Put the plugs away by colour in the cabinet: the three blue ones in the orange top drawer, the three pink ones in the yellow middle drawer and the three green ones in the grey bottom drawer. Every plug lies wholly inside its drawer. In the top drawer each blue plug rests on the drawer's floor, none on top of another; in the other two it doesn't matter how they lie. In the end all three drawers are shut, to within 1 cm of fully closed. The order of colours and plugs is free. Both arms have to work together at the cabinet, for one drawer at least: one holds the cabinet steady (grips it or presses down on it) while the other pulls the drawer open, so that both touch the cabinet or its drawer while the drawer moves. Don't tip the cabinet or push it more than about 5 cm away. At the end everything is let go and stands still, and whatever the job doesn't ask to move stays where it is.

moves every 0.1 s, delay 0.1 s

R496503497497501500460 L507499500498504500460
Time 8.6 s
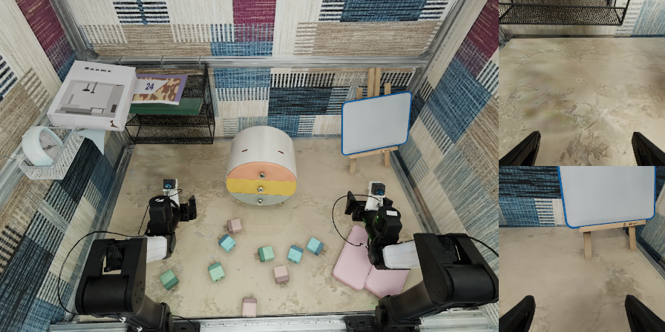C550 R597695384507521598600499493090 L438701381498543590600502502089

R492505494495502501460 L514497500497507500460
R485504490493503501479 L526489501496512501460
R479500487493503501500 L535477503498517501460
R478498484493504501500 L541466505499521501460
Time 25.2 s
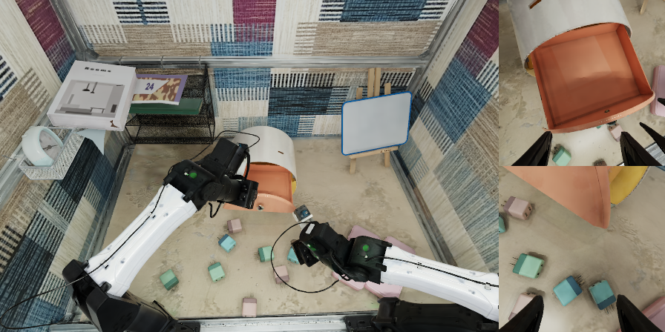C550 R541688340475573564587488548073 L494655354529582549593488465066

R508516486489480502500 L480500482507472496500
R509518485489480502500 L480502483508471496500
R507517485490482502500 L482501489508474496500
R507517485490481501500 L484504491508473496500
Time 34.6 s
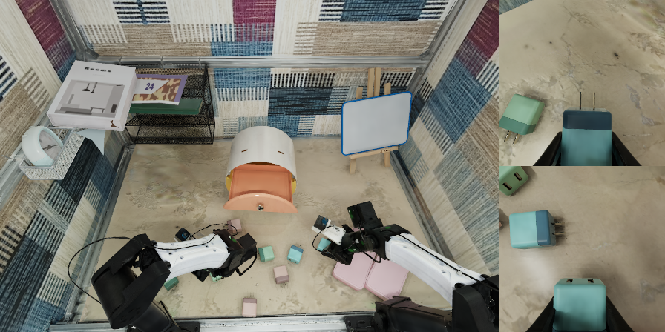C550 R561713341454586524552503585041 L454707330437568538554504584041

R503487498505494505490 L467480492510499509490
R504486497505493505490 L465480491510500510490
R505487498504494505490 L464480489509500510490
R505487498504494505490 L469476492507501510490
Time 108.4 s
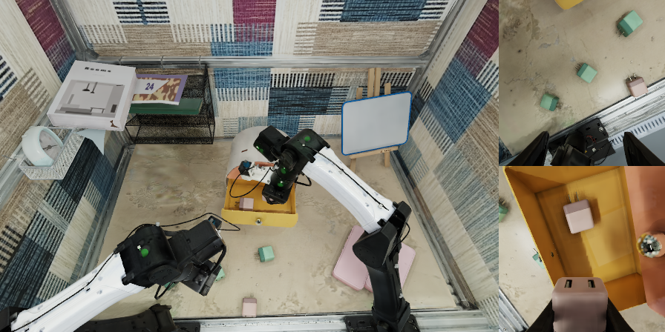C550 R517670362482597514536493593041 L470668309507594533587510452072

R504508509502482502490 L526527491502480500500
R503505508503482503490 L530528492503479498500
R500499504503487504490 L522520497504484497500
R499495503503489505490 L524520498504484496500
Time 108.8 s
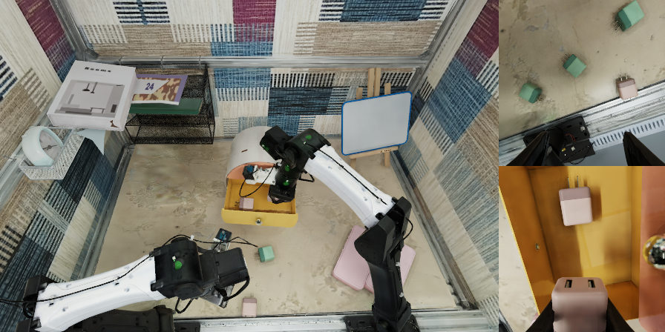C550 R521677366482598510520493598041 L479676302502595530593509466072

R498493503504491505490 L527521498504484495500
R499493502503492505490 L529525495504486497500
R499494502503494505490 L532530494503486497500
R499493502503496505490 L532531494503486496500
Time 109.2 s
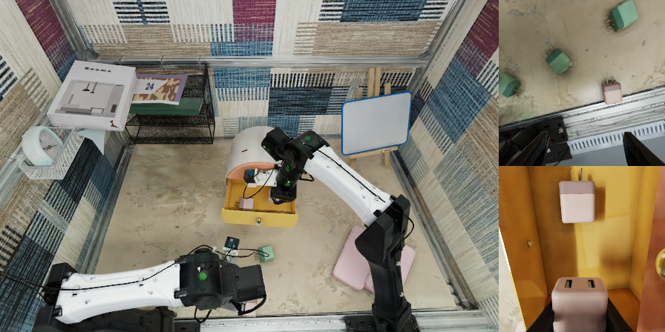C550 R521679367482598509513493599041 L486681300502596529597505477072

R499494501503497505490 L533533493502486496500
R498491500503498506490 L526527495502489497500
R497492500503498506490 L524531494502491498500
R495493500503499506490 L520533493501493499500
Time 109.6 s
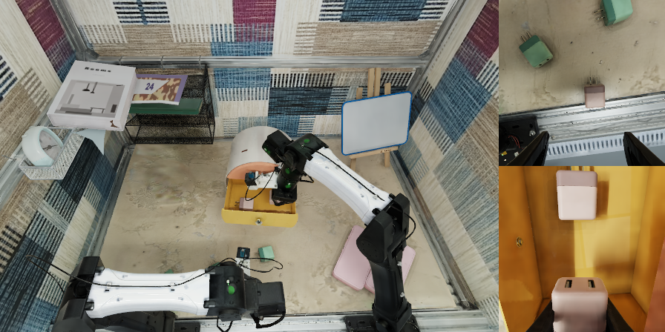C550 R522683368482598509511493599041 L495689297503596528599501488072

R495494500502499505490 L518536492501495501500
R495496500502499505490 L512535495501496502500
R495496500502499505490 L508530498502497502500
R495498499501499505490 L504527500502498502500
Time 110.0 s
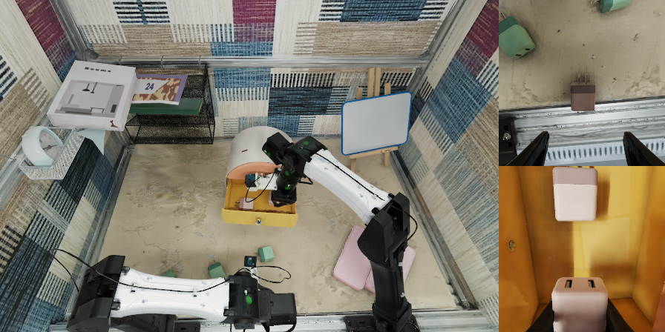C550 R522686368482598509510493599041 L500697294502596527600500494072

R495493499502499505490 L502521501502499502500
R495490499502500505490 L498519502502500503500
R495490499502500505490 L496518503503501504500
R496491498501500505490 L493519504503501505500
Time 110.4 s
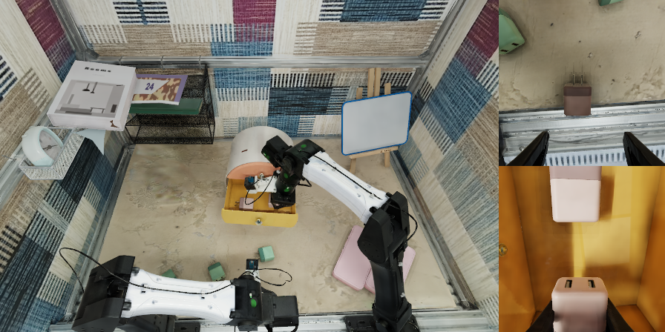C550 R522688368482598509510493599041 L502701294502596527600499496072

R497491498501500504490 L493520505503501506500
R497491497501500504490 L492519505503501506500
R496491497501500504490 L492519506503502505500
R497491498501500504490 L492517506503502505500
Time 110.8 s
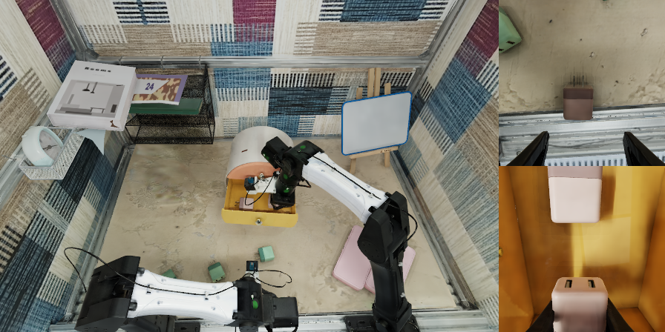C550 R522690368482598508510493599041 L502704294501596526600500496072

R497489498501500505490 L492514505503502505500
R497488498501500505490 L494511504503502505500
R497488497501500504490 L493510504503502505500
R496486497501500504490 L493510504503502505500
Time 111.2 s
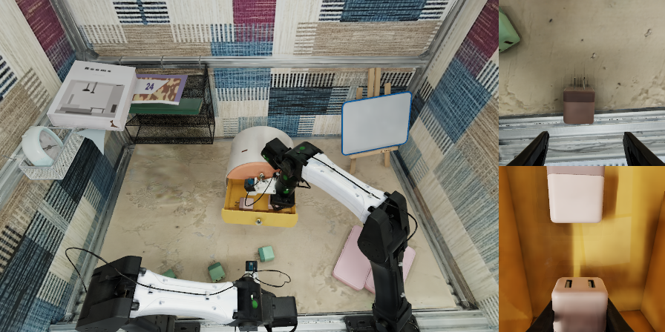C550 R522691368482598508510494599041 L501705294501596526600500497072

R496486498501500504490 L492510504503502505500
R497486498502500504490 L493508504503502505500
R498487499502500504490 L496504504503502503500
R499491500501500503490 L499501504502501501500
